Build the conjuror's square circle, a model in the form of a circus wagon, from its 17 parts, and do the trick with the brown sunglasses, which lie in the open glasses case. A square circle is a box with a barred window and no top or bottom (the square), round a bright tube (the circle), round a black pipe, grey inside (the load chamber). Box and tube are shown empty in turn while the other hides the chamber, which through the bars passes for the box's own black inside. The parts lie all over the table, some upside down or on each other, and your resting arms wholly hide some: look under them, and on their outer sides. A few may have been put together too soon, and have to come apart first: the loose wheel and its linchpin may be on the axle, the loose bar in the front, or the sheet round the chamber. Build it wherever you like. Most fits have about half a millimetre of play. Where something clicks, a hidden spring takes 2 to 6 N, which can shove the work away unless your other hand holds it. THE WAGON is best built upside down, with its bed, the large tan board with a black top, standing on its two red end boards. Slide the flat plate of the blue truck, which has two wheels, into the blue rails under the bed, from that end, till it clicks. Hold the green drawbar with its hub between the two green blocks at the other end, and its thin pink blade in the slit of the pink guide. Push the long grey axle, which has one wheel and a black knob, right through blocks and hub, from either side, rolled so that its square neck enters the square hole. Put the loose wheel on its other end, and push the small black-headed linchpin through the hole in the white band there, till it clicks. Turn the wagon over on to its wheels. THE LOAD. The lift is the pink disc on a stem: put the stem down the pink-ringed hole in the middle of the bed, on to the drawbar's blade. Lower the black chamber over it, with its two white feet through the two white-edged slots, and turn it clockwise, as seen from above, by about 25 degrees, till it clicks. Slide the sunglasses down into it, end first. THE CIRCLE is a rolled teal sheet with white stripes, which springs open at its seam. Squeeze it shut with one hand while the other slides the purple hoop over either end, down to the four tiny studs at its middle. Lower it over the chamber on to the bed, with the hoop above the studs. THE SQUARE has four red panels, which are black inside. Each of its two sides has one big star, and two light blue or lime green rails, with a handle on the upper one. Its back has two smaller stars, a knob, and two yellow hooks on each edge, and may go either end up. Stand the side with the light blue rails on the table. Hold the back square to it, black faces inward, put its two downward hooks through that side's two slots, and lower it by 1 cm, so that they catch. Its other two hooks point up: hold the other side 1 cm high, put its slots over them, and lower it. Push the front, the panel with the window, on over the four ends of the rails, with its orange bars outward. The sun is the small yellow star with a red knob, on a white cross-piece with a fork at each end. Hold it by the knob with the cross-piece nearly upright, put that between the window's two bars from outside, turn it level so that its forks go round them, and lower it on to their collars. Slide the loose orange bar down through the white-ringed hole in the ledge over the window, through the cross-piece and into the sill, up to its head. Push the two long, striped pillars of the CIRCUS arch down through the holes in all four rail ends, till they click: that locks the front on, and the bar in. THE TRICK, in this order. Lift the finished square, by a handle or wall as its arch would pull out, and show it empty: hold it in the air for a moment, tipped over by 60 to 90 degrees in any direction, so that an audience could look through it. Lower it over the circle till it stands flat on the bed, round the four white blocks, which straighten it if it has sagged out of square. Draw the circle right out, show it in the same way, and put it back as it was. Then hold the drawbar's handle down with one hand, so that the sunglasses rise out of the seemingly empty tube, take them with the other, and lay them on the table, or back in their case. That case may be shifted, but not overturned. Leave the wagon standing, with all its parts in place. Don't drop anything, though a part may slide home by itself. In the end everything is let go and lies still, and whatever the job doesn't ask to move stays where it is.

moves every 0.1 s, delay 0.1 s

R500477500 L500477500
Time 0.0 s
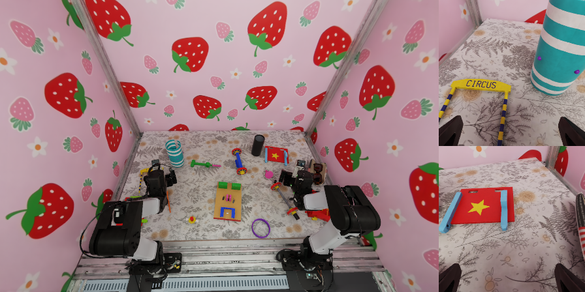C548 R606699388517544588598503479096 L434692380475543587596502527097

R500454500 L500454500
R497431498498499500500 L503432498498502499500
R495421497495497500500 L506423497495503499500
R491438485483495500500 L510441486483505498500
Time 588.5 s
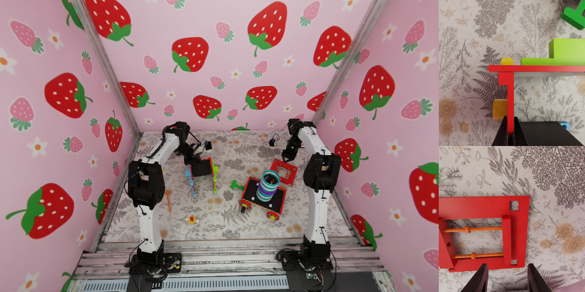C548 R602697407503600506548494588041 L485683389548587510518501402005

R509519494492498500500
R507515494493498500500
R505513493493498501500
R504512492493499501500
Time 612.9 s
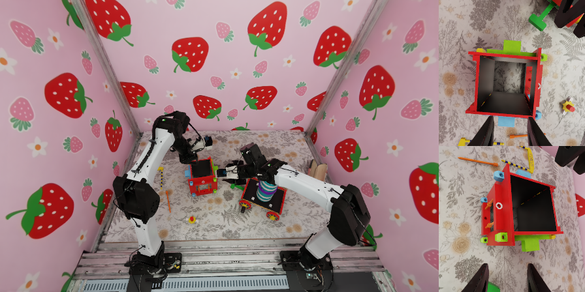C548 R512670362431567526488454588040 L482658371535593511527502404034

R503508493484490502500 L488502467496487514500
R503508492484490502500 L488506469497486514500
R504507492482489503500 L488511466498486515500
R507507496480489504500 L489513457497485516500
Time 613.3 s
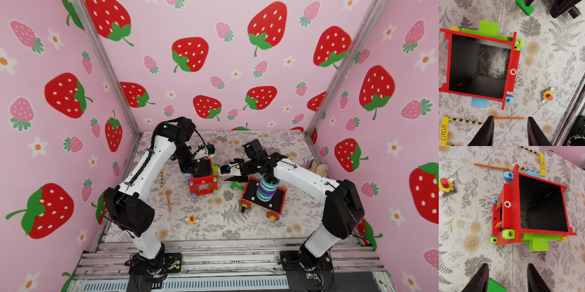C548 R513671362428568512482464592040 L482657358523597510535501407034

R509508497479489504500 L490516458498486516505
R509508493478488504500 L488521463498485517505
R508506490478488504500 L487529466497485518500
R509505490478488504500 L488536473496486517500
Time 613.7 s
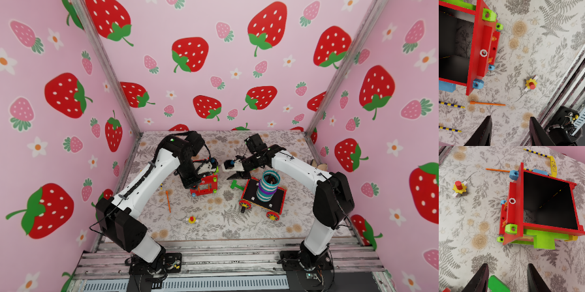C548 R516673364426567495474478594040 L482663342507600505544502410038

R510505490477489504500 L489539479496487516500
R511505490477489505500 L490541484497489514500
R509504489480492504500 L492529492500492511500
R506502487484494503500 L493531494499493510505
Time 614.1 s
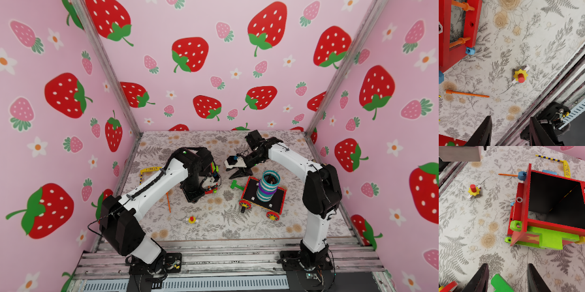C548 R518674365426564482467487594040 L481674335496600498550500413038

R503500487487497503500 L494535495498494510505
R501498491490498503500 L493542492496494512500
R501500494491499503500 L493536493497495511500
R501500495491499503500 L494531496498496509500
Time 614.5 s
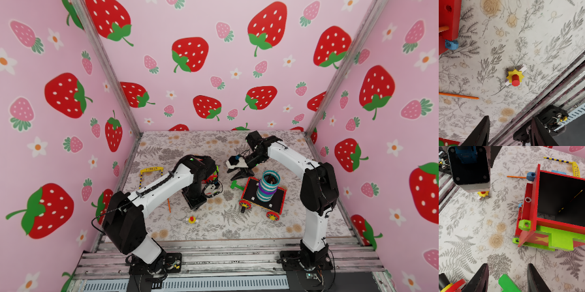C548 R519674363426563476464492593040 L481683331489599492554499416042

R501501497492500502500 L494526497499497508500
R501501498494500501500 L493526496499497509500
R501500498496500500500 L493525495498498509500
L492521495499498508500
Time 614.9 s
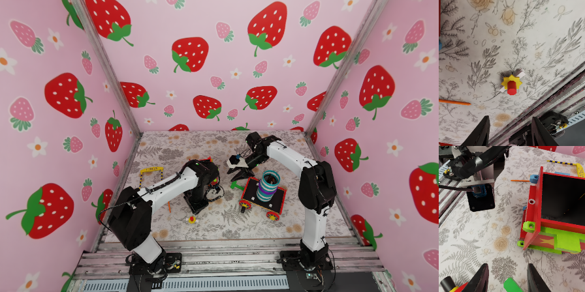C548 R519674362425560472463498593040 L482690330486598489556499417042

L491518496499498508500
L491516496499498508500
L491516496499498508500
L491516495499499508500
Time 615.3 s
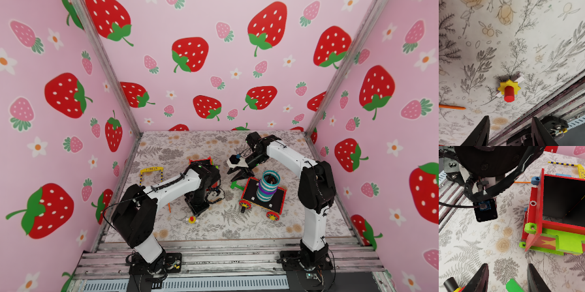C548 R519674361425559471463499593040 L482694329484598487557498418042

L490515495499499508500
L490512496499499507500
L490510497500499507500
L490508497500500506500
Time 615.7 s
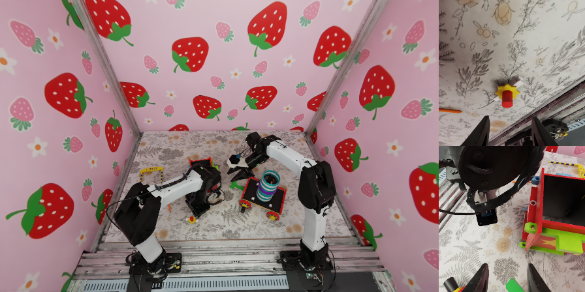C548 R519674361425559471463499593040 L482696329483598486558498418042

L490507497500500507500
L489507496499500507500
L489506496499500507500
L490505497500500506500
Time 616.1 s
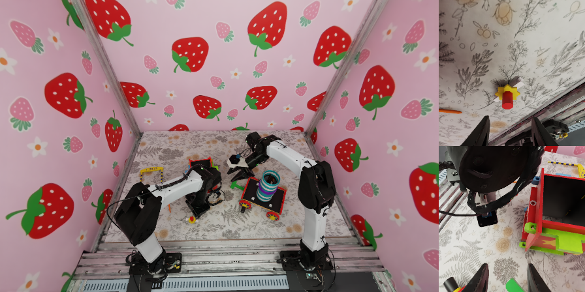C548 R519674361425559471463499593040 L482697328482597486558499418042

L493503498500500504500
L496501499
hold
hold
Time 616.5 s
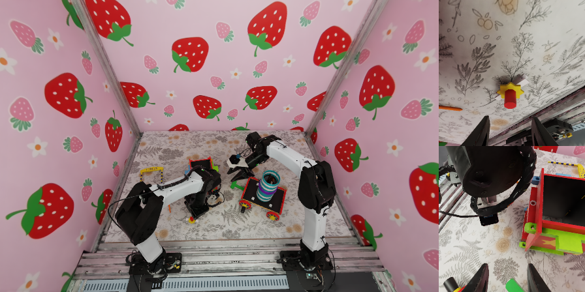C548 R519674361425559471463499593040 L480698328478597486558501418042

hold
hold
L498506499
L497512498
L496516498
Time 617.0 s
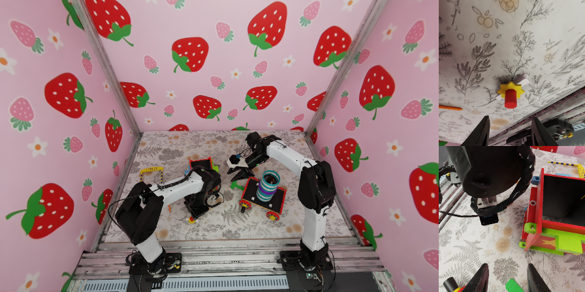C548 R519674362425559471463499593040 L479700327476596485558501418042

L498516501
L501512504
L502510505502500498500
L502510505502500498500
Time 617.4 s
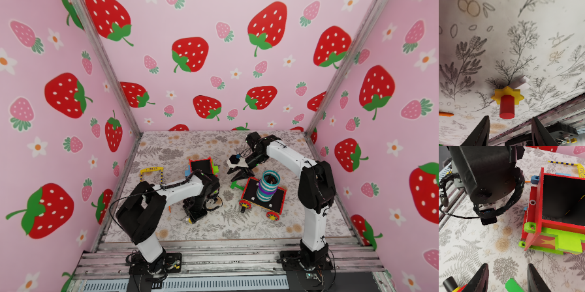C548 R519674362425559471463499593040 L477704325475596484558501418042

L501510504
L501510504
L501510504502500498500
L502507505502500498500
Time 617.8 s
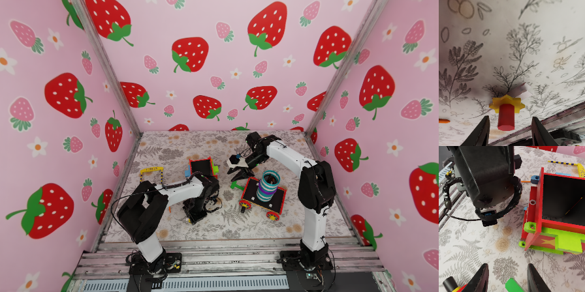C548 R519674362425559471463499593040 L477706325475596484558501418042

L502504505502500498500
L502502506502500498500
L502501505
L501501504
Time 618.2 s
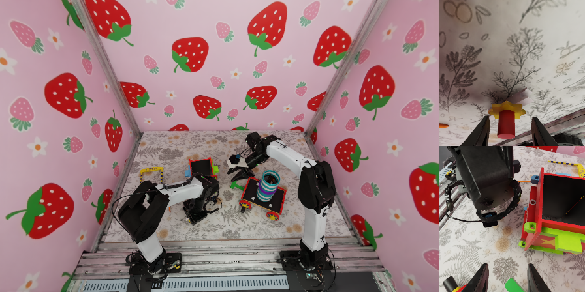C548 R519674362425559471463499593040 L477708325476596484558501418042

L501501504
L501500503
L501500502
hold
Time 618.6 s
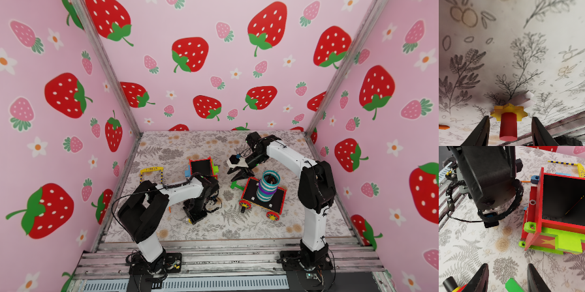C548 R519674362425559471463499593040 L477708326477596485558502419042

hold
hold
hold
L500499500500501499460
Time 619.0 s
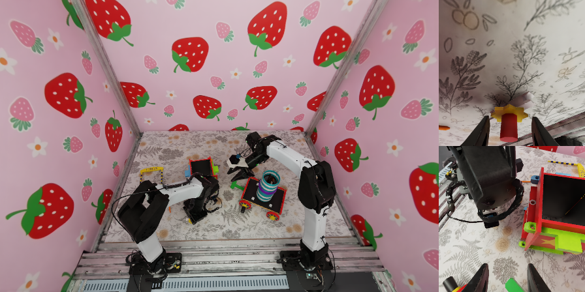C548 R519674362425560471463499593040 L478708326477596485558502418042

L500499500500501499460
L500499500500500500480
L500500500500500500487
L500500500500500500487
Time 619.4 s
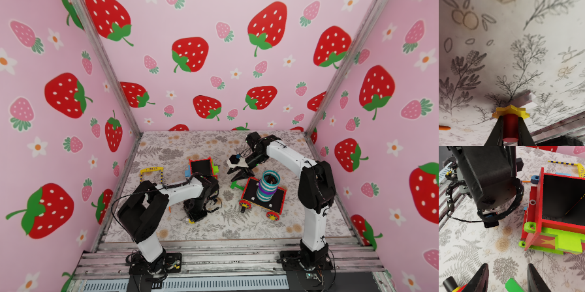C548 R519674362425560471463499593041 L477708326477596486557501418014

L500500500500500500487
L500496500
L500492499
L500482499
L500471499
L501472500
L501479500
L499489498
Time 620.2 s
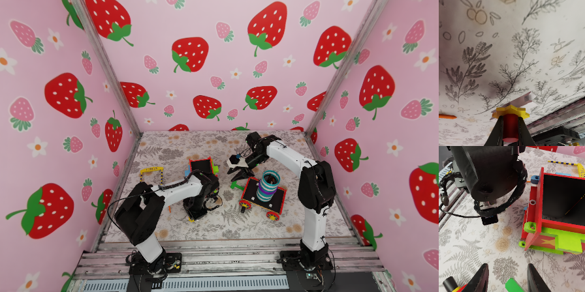C548 R519674362425560471463499593041 L478702327478597486557502418014

L499493498
L500493499
L501494500
L502496501
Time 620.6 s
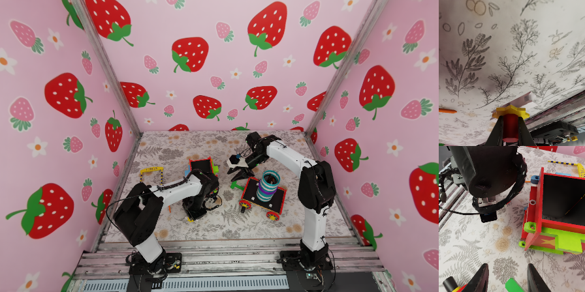C548 R519674362425560471463499593041 L477701326476596485557501418014

L502497501
L501499501
L501499500
hold
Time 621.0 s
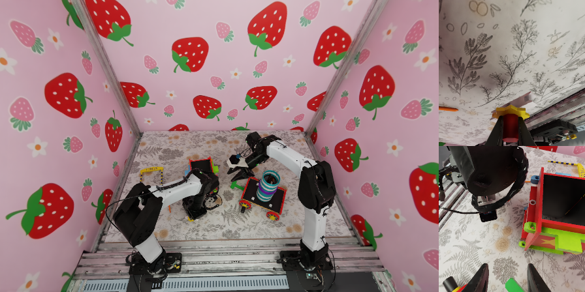C548 R519674362425560471463499593041 L477701326477596485557501418014

hold
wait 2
L503500503506495497490
L505499507511492494490
L507500509516488491490
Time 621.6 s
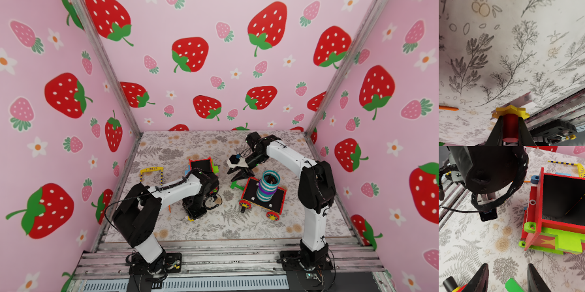C548 R519674362425560471463499593041 L478700327478597487559502419014

L507503510517487490490
L508505512518485490490
L510506514519485490490
L511505516520485489490
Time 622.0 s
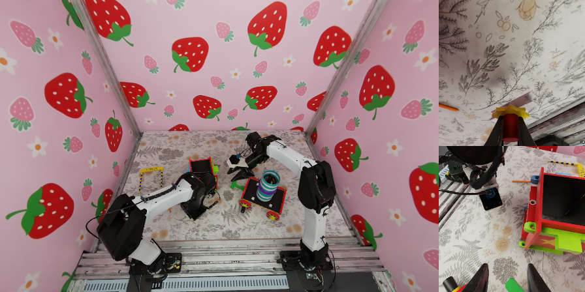C548 R519674362425560471463499593041 L479698328489599501569508428014

L512504517520485489490
L512503519520484488490
L512503519521484488490
L512502520521483488490
